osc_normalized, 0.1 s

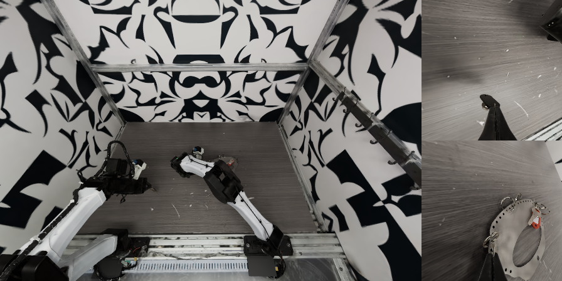R 386 -50 20, 51 -62 -60, -29 -78 56, 2. L 230 233 101, 32 -40 -86, -11 -92 38, 2. Camera -54 -53 802, 63 -1 -78, -1 -100 1

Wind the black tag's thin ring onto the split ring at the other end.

[-0.035, 0.008, 0.031, 0.087, 0.118, 0.049, 1.00, 0.000, 0.000, 0.000, 0.000, 0.000, 0.000, 1.00]
